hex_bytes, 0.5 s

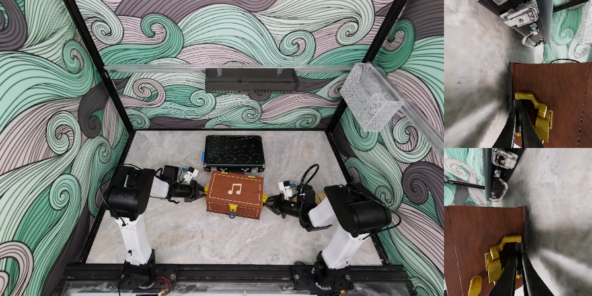R 178 840 418, -79 42 44, 43 90 -8, 10. L -71 840 462, 89 42 16, 44 -89 -8, 10. Camera 871, 0 76 65, 100 0 0

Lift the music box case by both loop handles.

8288017247F57EA817FFF83F80B7167F08097E0FFF
